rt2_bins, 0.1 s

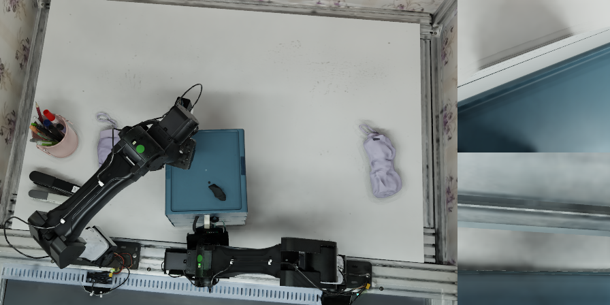R 84 27 43, 57 7 -82, -13 99 -1, 13. L 238 96 236, 26 -22 -94, -23 -96 16, 4. Camera -83 -37 1455, 26 2 -97, 8 -100 0

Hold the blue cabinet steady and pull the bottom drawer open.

0 119 127 128 128 128 129 255 128 128 128 128 128 128 246
